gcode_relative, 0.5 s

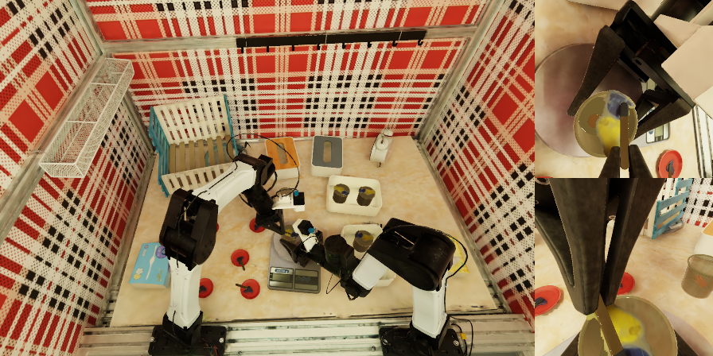R 281 26 73, 63 74 -22, 76 -65 0, 52. L 279 53 118, -35 -50 -79, -92 5 38, 5. Camera -128 67 885, 62 3 -79, 1 -100 -3

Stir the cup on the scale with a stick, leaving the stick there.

T1 G91 G1 X0.0 Y0.0 Z0.0 A0.0 B0.0 C0.0 S47.7
T2 G91 G1 X4.5 Y32.0 Z0.4 A0.7 B1.4 C5.3 S0.0
